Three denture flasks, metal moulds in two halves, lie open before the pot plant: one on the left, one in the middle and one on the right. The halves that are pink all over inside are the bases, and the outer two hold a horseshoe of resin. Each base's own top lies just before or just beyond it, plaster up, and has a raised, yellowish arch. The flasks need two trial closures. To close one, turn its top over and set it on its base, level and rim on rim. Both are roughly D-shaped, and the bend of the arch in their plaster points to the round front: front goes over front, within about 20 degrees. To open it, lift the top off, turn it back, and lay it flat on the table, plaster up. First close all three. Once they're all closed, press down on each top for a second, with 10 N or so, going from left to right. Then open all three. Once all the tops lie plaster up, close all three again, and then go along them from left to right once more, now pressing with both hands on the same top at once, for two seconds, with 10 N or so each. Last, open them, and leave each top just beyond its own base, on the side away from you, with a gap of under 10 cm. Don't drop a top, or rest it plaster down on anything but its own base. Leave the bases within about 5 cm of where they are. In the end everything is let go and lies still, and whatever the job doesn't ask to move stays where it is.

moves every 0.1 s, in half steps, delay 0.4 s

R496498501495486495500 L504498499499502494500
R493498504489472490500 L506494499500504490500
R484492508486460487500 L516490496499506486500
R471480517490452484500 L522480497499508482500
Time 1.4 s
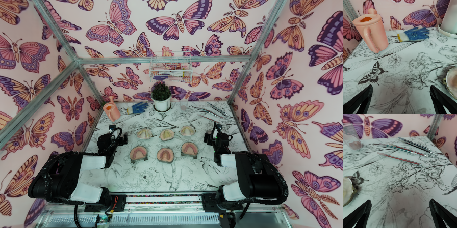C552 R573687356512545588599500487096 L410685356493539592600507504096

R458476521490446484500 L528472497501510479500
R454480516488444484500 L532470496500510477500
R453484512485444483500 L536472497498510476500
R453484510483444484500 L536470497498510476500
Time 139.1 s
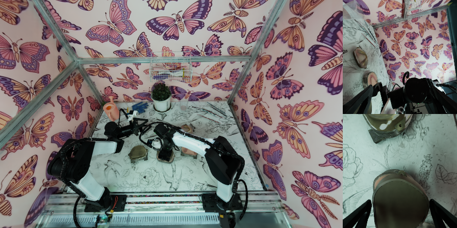C552 R489689323476597505519500598095 L469648350594490533498403475095

R498500500500500500465
R500500500500500500465
R500500500500500500476
R500500500500500500476
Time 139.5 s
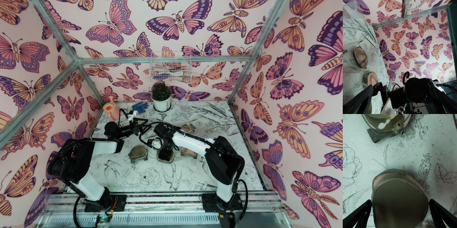C552 R489689323476597505519499598095 L469648350594490533498403475095

R500500500500500500476
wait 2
R495472503503500503490
R489442507504500507490
R492418508501504512490
R490400511499508521490
R492402510491514531490
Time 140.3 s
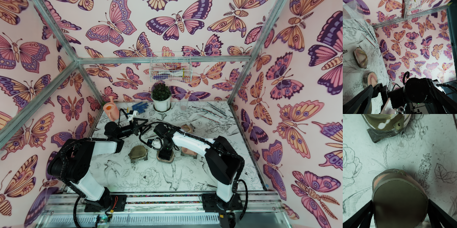C552 R489689323476597505519499598085 L469648350594490533498403475095

R495404505484518541490
R496402509482522550490
R490400511481522554490
R484404510479520557490
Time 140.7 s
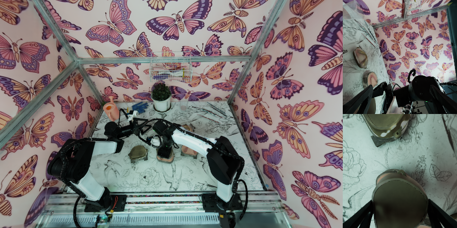C552 R488683324475597504521501598085 L469648350594490533498403475095

R482410509477518557490
R483416513478518559490
R483416515480520559490
R484416517480520561490
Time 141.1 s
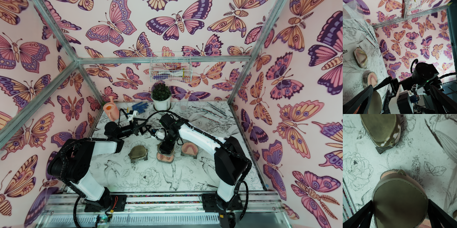C552 R491676327462593499533515593085 L469648350594490533498403475095

R482412519481518563490
R483412523481518563490 L507500496
R484412527483518564490 L513504493500502500500
R484412527483518564490 L516506490
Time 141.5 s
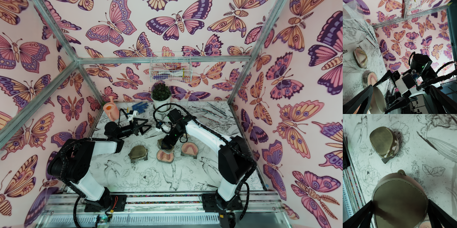C552 R492672330446584494541533585085 L469648350594490533498403475095

R486410528485518564490 L519508487
R487408530486518565490 L525510485500504502500
R487404532487518565490 L525510483
R487404532489516565490 L529512483
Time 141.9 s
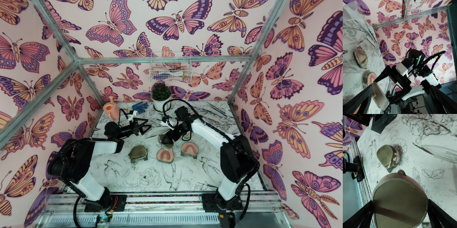C552 R493669335431572493546551573085 L470648350594490533498403475095

R490400533492516566490 L532516480
R490398535494516565490 L538516478503502503500
R494398534496516565490 L540516478505502503500
R495392536498514566490 L538514480505502505500
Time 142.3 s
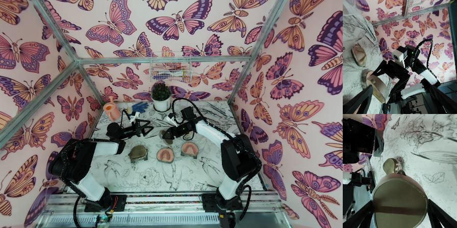C552 R493668340418557497546569556085 L473650347594490531498403476095

R496392534502512564490 L535516483
R496396524509506553490 L524512490
R497406521510506549490 L521512493
R500420516509506545490 L519510495501500504500
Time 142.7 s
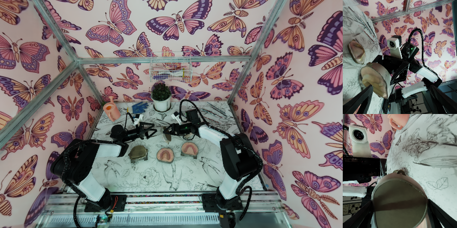C552 R493667346408540505539584538085 L479652344595491530498403476095

R504430516508506541490 L521510493
R505434511510506539490 L521510495
R505428511512508538490 L522508497
R504428507515508535490 L518506499
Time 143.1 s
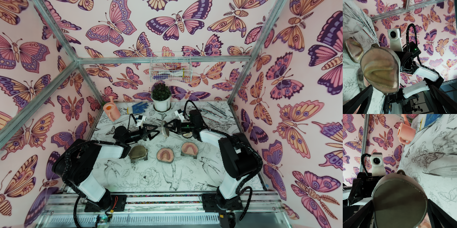C552 R493661351403522514525593528085 L483653342595492529499403475095

R505432505516510531490 L517504502
R507434502517510529490 L517504504
R509438502522508523490 L516504504
R506440500523506517490 L514502505
